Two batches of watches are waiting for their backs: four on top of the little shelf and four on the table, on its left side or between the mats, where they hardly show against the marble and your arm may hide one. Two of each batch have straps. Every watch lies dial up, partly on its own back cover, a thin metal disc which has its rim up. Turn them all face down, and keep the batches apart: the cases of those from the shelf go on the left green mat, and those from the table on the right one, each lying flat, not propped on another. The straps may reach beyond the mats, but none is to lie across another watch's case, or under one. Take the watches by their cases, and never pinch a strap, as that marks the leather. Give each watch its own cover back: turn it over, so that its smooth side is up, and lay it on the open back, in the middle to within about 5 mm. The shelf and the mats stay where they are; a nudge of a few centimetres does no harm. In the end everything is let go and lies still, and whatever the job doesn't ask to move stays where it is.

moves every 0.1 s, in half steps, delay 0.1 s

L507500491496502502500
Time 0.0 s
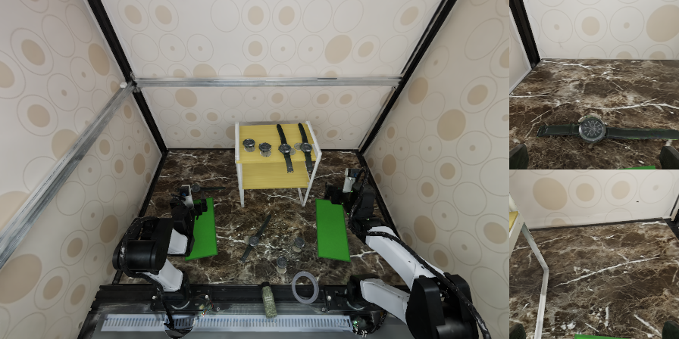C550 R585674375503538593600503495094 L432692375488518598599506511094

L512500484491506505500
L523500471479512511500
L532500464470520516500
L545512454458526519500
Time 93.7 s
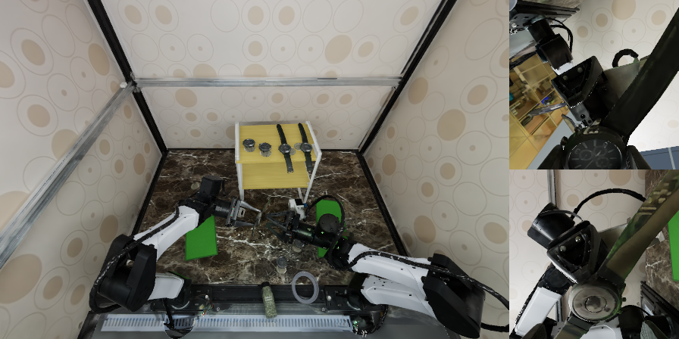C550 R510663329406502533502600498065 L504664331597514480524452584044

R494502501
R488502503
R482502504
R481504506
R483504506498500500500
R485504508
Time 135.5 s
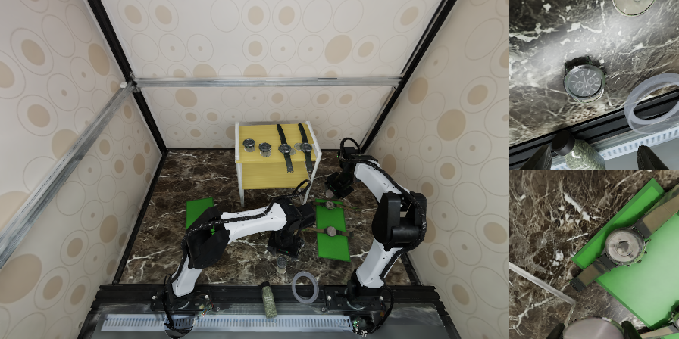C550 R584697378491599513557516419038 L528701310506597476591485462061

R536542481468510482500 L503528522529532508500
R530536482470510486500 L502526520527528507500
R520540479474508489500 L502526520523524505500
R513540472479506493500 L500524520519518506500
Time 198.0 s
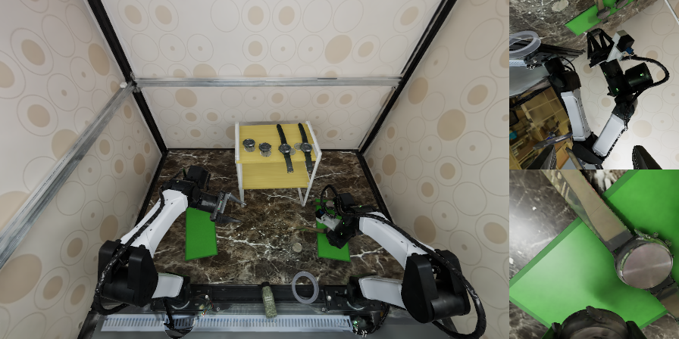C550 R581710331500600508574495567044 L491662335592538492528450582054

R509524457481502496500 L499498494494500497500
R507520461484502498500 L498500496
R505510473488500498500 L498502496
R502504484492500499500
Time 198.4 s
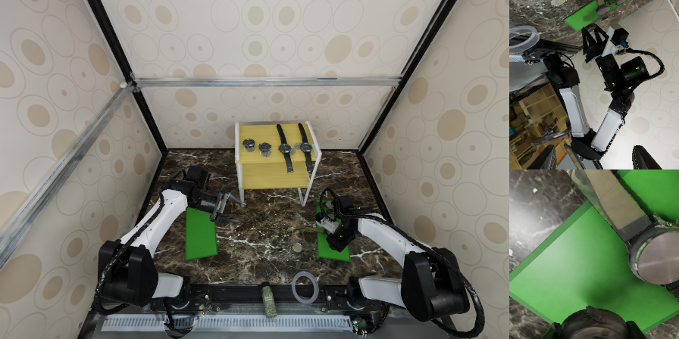C550 R582713327501600503574498567044 L491661335593536491527452583054

R503502492
R501500496
hold
hold
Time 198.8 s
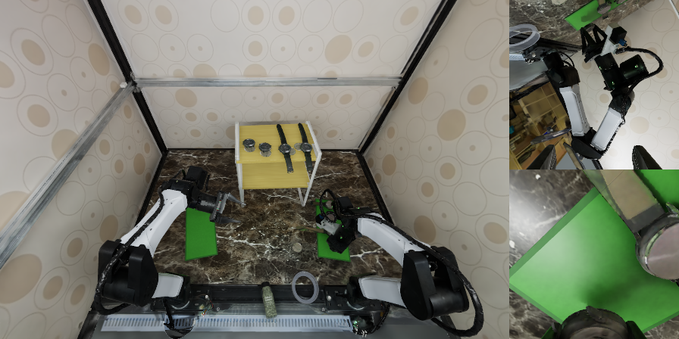C550 R582713326501600500574499567044 L490662334593536491527452584054

R500508500
R500516502
R498522502
R499522504
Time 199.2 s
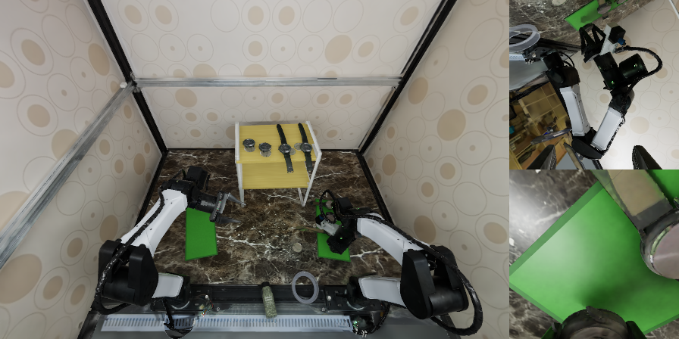C550 R583715324502600498574500567044 L490662334593536491527452584054

R497520510
R498516512506500501500
R498516512506500501500
R498518512506500501500
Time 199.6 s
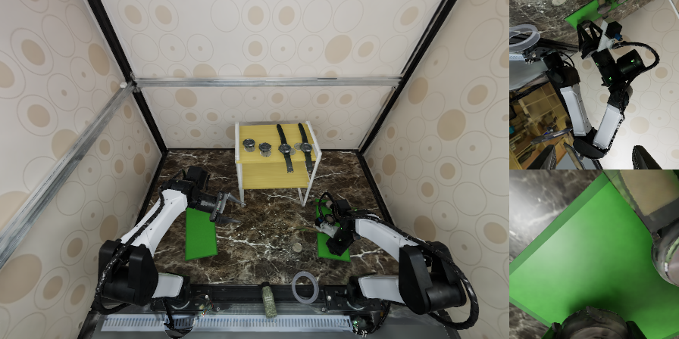C550 R583717324502600498574500567044 L490662334593536491527452584054

R498514512
R498510512
R498504512
R499502510
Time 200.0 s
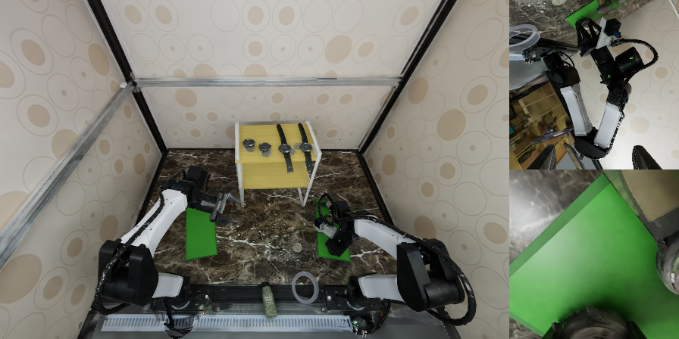C550 R583719325502600499574500567044 L490662334593536491527452584054

R499502508
R499502506
R499502506
R499500504
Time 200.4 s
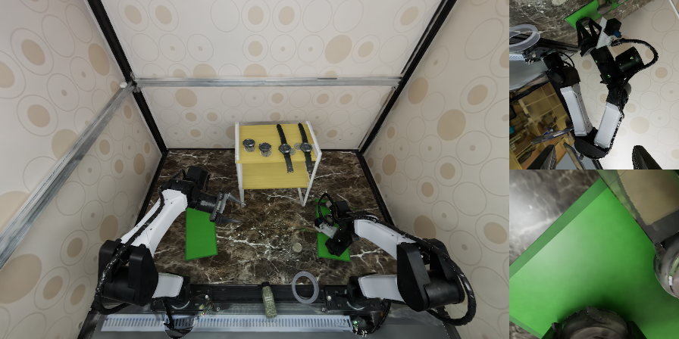C550 R582719325502600500574499567044 L490662334593536491527452584054

hold
hold
hold
hold
R500500500500500500514
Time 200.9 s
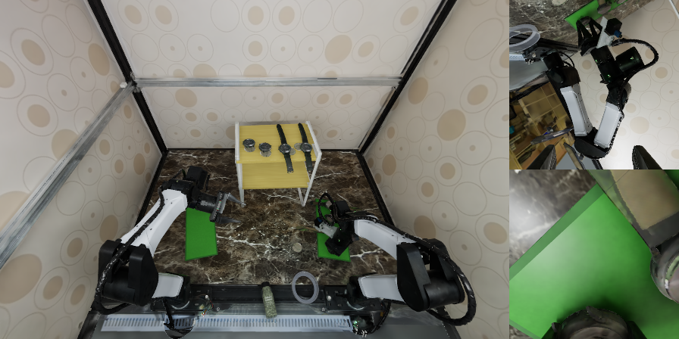C550 R582719326501600500574499567043 L490662334593536491527452584054

R500500500500500500511
R500500500500500500507
hold
hold
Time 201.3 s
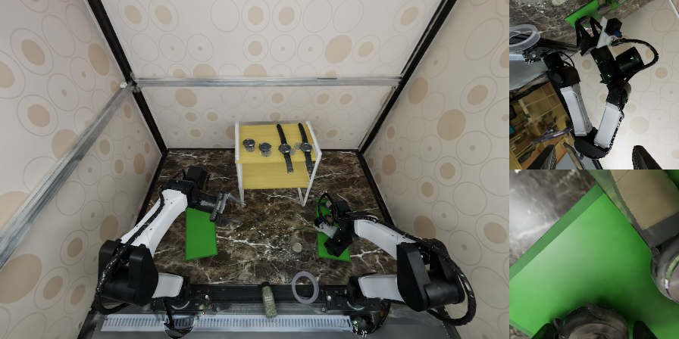C550 R582719326501600500574499567055 L490662334593536491527452584054

hold
R500496500 L507502495504504501500
R500494500 L515500490506508503500
R500490500 L522500483515516508500
R500486502 L528500480526526513500
R500480502 L532500480534532516500
R500474502 L534496484540536517500
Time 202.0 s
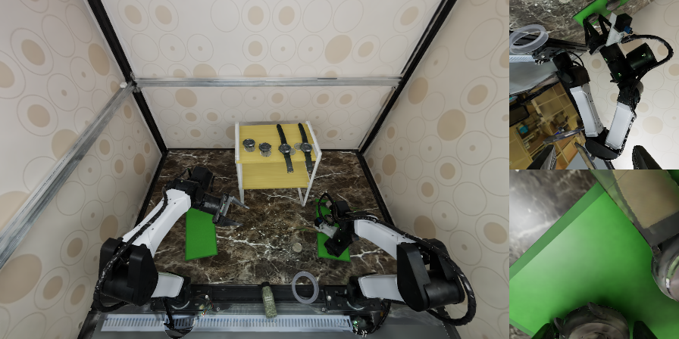C550 R582719325502600500574499567055 L495662331590540483538448577054

R499468506 L538496479545538519500
R497464508 L540498479545538519500
R499462508 L544500478545538519500
R499460506 L546504480545536519500
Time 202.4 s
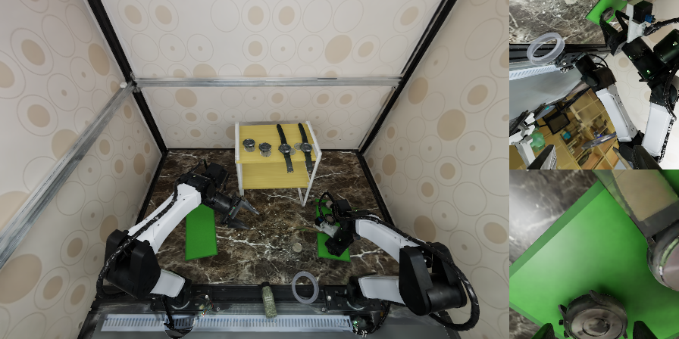C550 R582716325501600500574499567055 L502662327582551473556439556054

R500458504 L550508482547536518500
R500456504 L553508485547536518500
R506454503500504500500 L555512491547536518500
R512454502500506500500 L558512497549536518500
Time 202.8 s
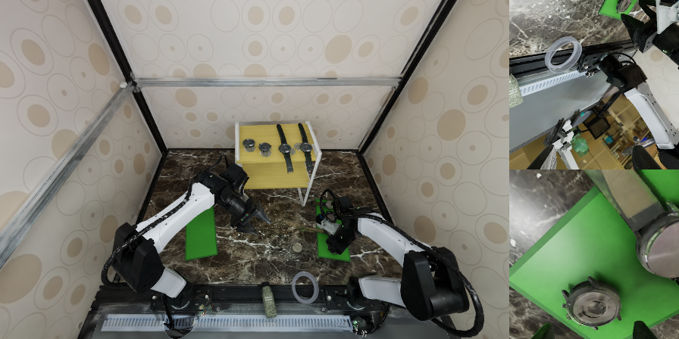C550 R582711326501600500574499567055 L511665321571562467571436531054

R520456502500510500500 L556518499549536518500
R526456499500512500500 L555520501550536516500
R528458499500512500500 L553526506550536516500
R530458498500510500500 L554528509550536516500
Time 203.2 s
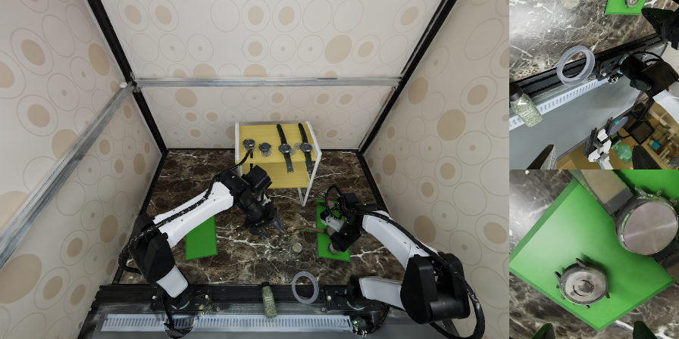C550 R586707326501600500579499561055 L520669318558574466580440504054

R528462499502510502500 L554532515550536514504
R528466499502510502500 L553536518550538514500
R526468497502510502500 L547540522550538514500
R522470499502508502500 L547542524550540514500
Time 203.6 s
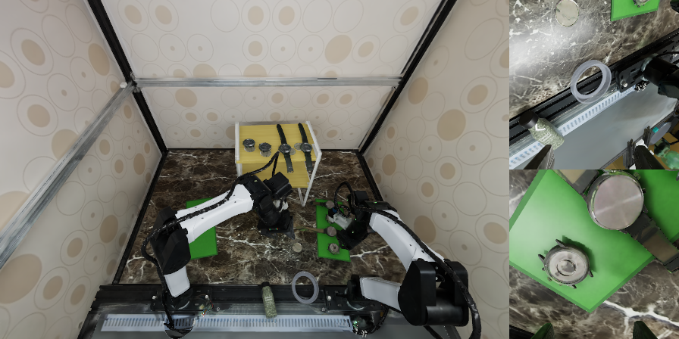C550 R591703326502600500584499554055 L529677318545584471582448477058

R520470500502508502500 L544546527550540514500
R518472502502508502500 L542548529552540514500
R518474502502510502500 L538552532552540512500
R516476502502510502500 L538552534552542510500
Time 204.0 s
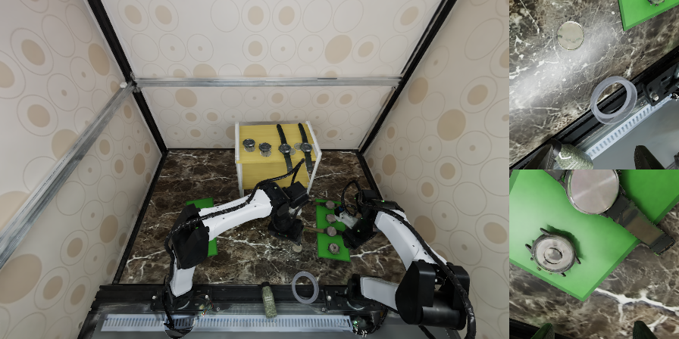C550 R595701325502600499588499548055 L534687319531593479579462451058

R516476502502510502500 L539552539552542510500
R514478502502510502500 L541552541553542508500
R512478502502512502500 L539548539553542508500
R512480502502512502500 L537544538553544508500
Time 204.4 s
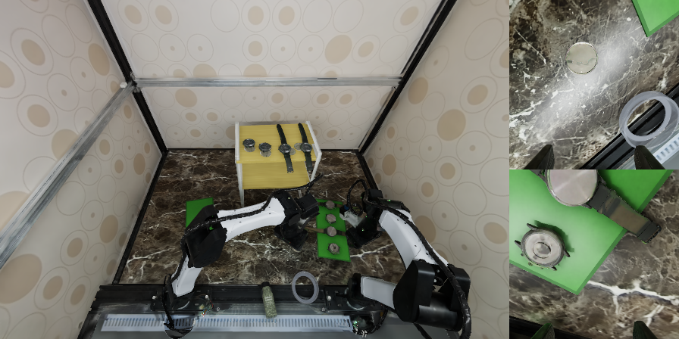C550 R598700325502600499590499543055 L538698321521597490568479430058

R510480503502512502500 L533542536547538508500
R510482503502514502500 L526540535541532507500
R506484503502510502500 L520526532533522504500
R504484503502510502500 L518520528524514501500
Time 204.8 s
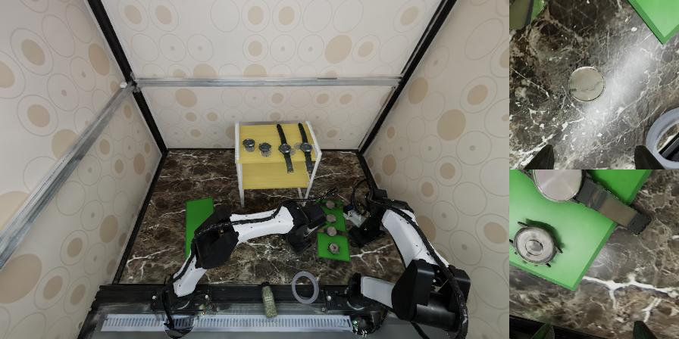C550 R600699324502600499593499538055 L541705323516599502556493417058

R505484505502510502500 L517518524520508500500
R505484505504510501500 L516524518516504498500
R505484505504508501500 L514524516514504498500
R503486506502506502500 L514520514512502499500
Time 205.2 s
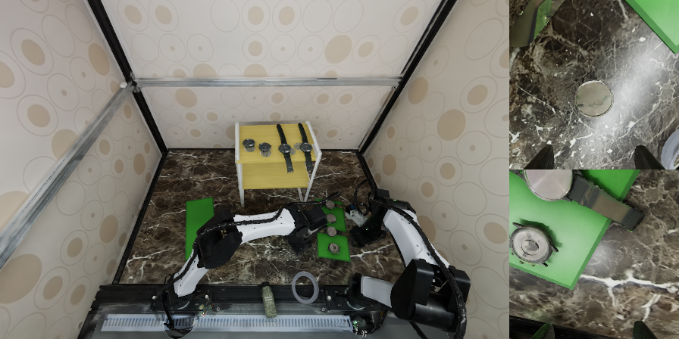C550 R601699324502600499594499534055 L541709324516599505553496415058

R503486506502506502500 L516516514512502499500
R503486506502506502500 L516516514510502499500
R503486506502506502500 L514518512510502499500
R501486506 L511512511510502499500
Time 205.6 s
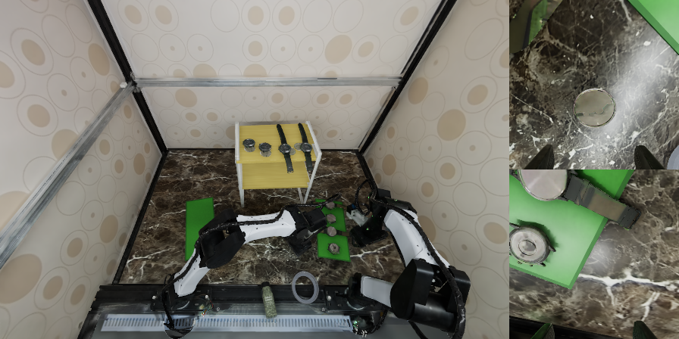C550 R601699324502600499595499533055 L543711325516599505553496415058

R501486506 L509506511510500499500
R501486506 L509502511510500499500
R501488506 L507500511510500499500
R499490504 L507500511510500499500
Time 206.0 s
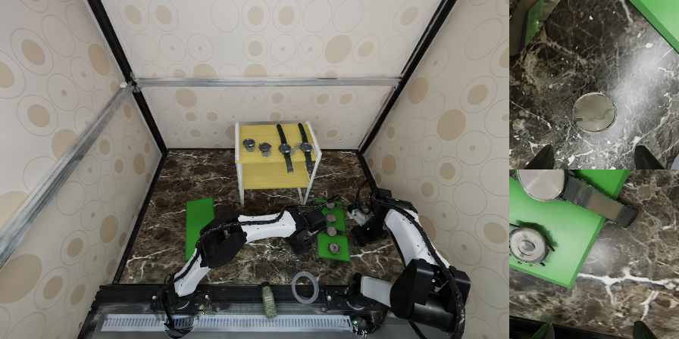C550 R602697325502600500595499532055 L543712325516599506553496415058

R498496500 L507500509510500499500
L505500507508500501500
L504500503
L502500504
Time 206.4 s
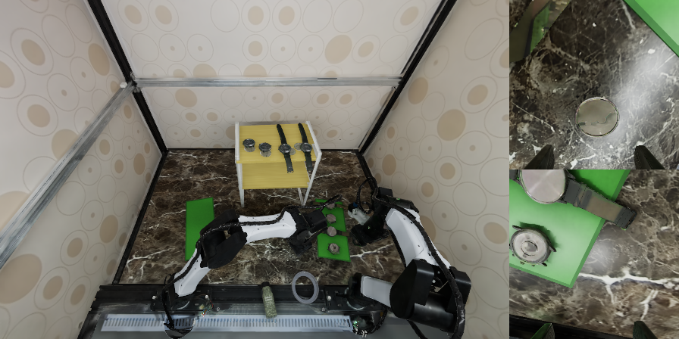C550 R601697325501600500595499531055 L543712326516598509552499415058

L502498504
L504496503
L504494501
L504494501
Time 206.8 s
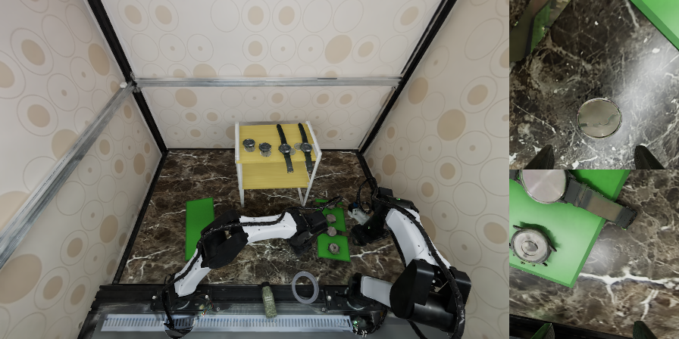C550 R601697325501600500595499531055 L543713326515598510552500415058

L504494501
L504494501
L504496501
L502496502
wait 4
L500506498
L500512498
L502520498
L504528498
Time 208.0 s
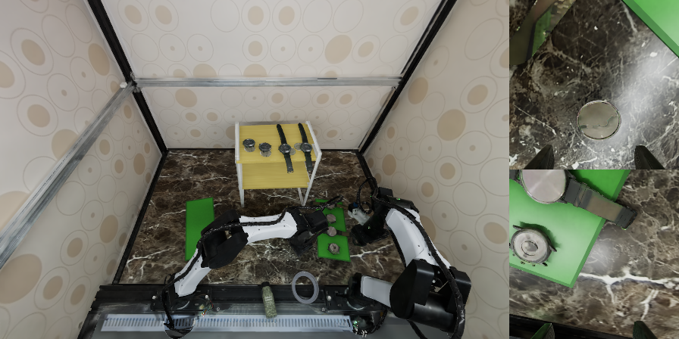C550 R601697325501600500595499531055 L544713326516598510552500415058

L504534498
L502534498
L500532496
L497530494
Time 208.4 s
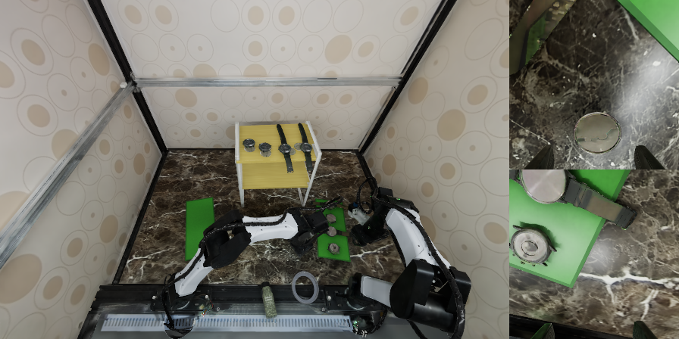C550 R601697325501600500595499531055 L545716327517598510552500415058

L495532495
L493532495
L493532493
L493530493
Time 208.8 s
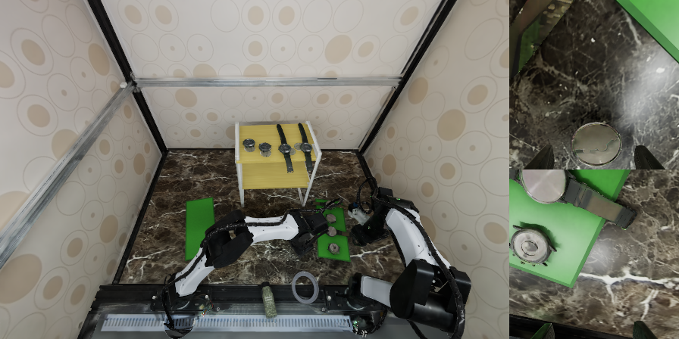C550 R601697325501600500595499531055 L546718327517598510552500415058

L493526495498500502495
L491522493498500502495
L491518493
L489516493
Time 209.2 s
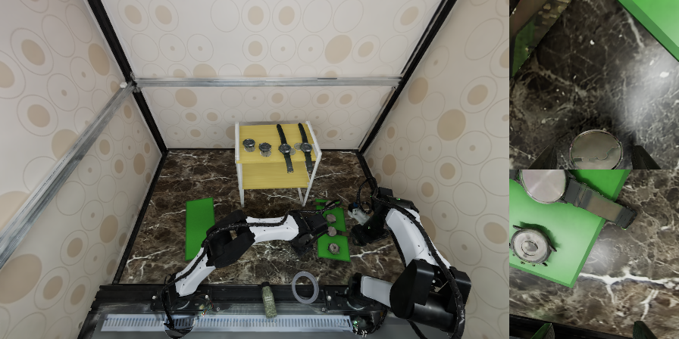C550 R601697325501600500595499531055 L546719327517598511552500415053

L489516493
L489516493
L491512493498500502495
L495508495498500500495
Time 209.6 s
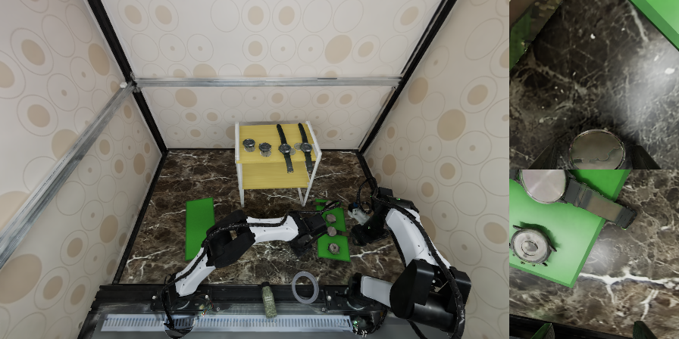C550 R601697325501600500595499531055 L546720327517598511552500415052

L495508495498500500494
L493508495498500502494
L493508495498500502494
L491508495498500502494
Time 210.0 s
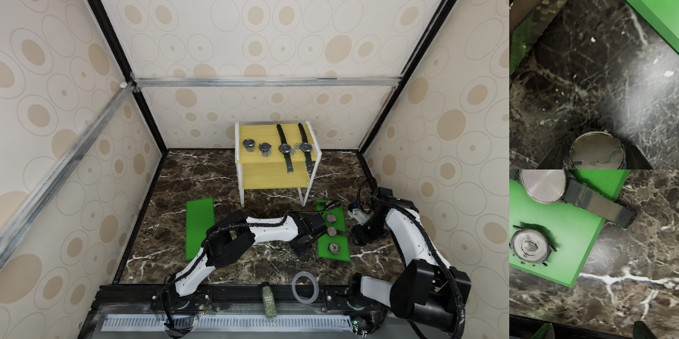C550 R601697325501600500595499531055 L546720327517598511552500415044

L491508495499500504494
L491508495499500504494
L491508495497500504494
L491508495497500504495
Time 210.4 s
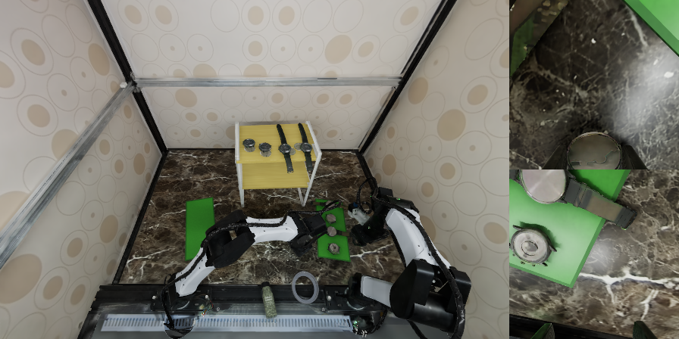C550 R601697325501600500595499531055 L546720328518598511552500415039

L491508495497500504495
L491508493497500504507
L491508495
L491508495
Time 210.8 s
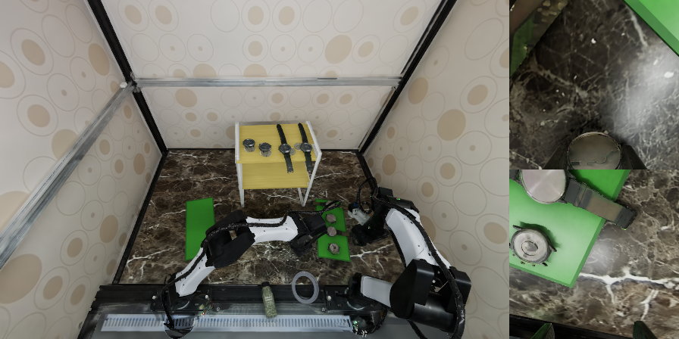C550 R601697325501600500595499531055 L546720328518598511552500415039

L491508493
L491506495
L493506495
L493506495
L493506495
R492496499504502501500 L493496495
R484494498506506501500 L493488495
R473490495515514506500 L493470495
R465488492522522513500 L493454495
R456490487527530521500 L496432497
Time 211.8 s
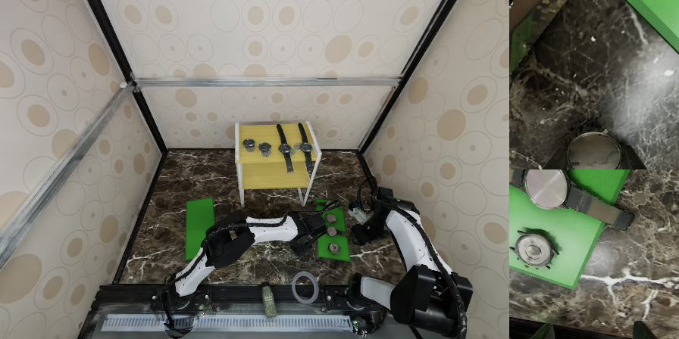C550 R600695325500600507597498526055 L545720327516598510552500415039

R450494486528534527500 L504408501
R444494491528536533500 L507394509504500483500
R441490495529536537500 L501390512505498473500
R436488500527534543500 L488392514503496461500
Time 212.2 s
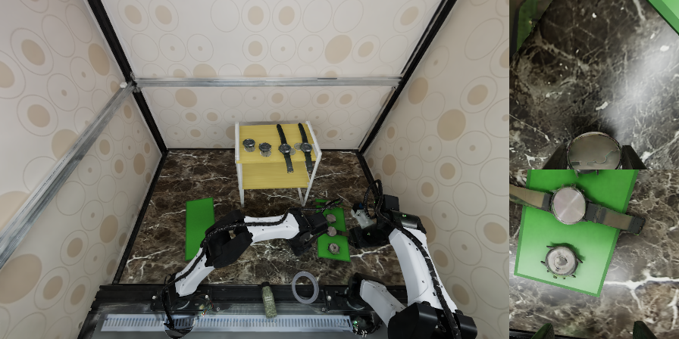C550 R593692323492597523599506510055 L542714325513599507552499415039

R432486502526532545500 L482394518502494453500
R426484503522530550500 L487400524504494447500
R422480506521528552500 L497404527505494443500
R420476508519526556500 L505406524507496439500
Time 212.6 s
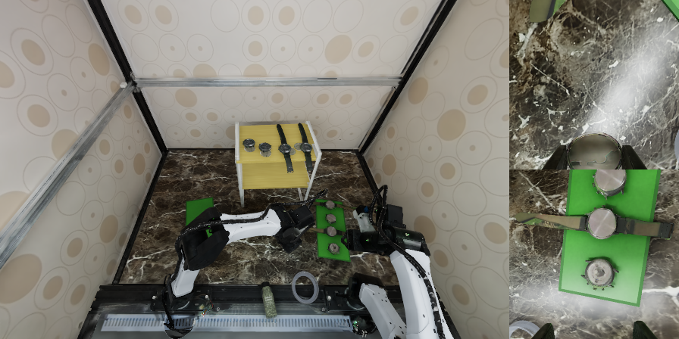C550 R584688322478589539597525497055 L533706325527596505556489418039

R421476510517524558500 L507404523506498437500
R423472512514522561504 L509400525506498437500
R423470516512518563500 L511398525508498437500
R422468518510516563500 L511396523508498437500
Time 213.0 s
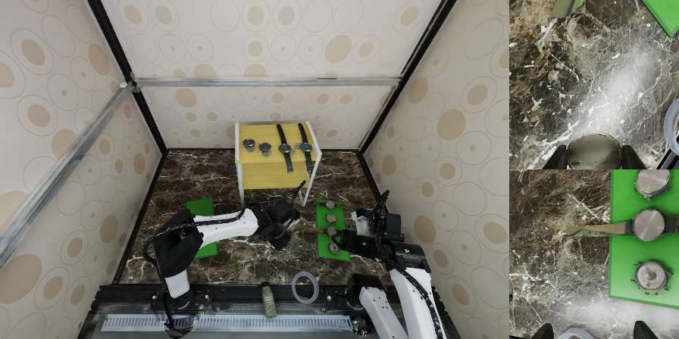C550 R574685322461579548587549490058 L527700326545589504556475421039

R422464518510512565500 L507396521508498437500
R422460520506508566500 L507394523510498434500
R424456523504506566500 L505392524510496434500
R423454526502500564500 L505390522510496434500
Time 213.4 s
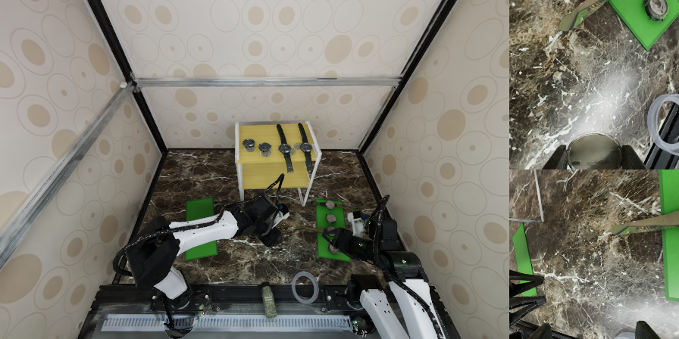C550 R563682323444565551568571485058 L522695327562578505553463424039

R420452524502496564500 L503386522510498434500
R421446526500494564500 L503386522510498434500
R423444526498490565500 L502386520512498434500
R423440526496486563505 L502388516512498436500
